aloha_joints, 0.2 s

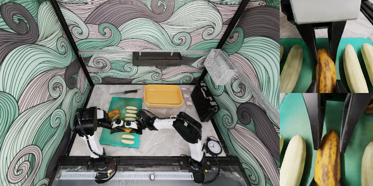R joints 54 118 64 4 -28 -27, 221 130 28, -4 74 -67, 100 4 -1, 24. L joints 8 109 46 -53 62 118, 224 183 45, -9 -90 -43, -100 10 0, 24. Camera -134 62 892, 65 0 -76, 0 -100 0
[0.138, 1.902, 0.810, -0.919, 1.079, 2.051, 0.26, 0.937, 2.055, 1.117, 0.073, -0.496, -0.473, 0.26]

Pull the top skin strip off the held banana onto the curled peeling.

[0.137, 1.921, 0.810, -0.916, 1.096, 2.059, 0.20, 0.937, 2.055, 1.117, 0.073, -0.496, -0.473, 0.23]
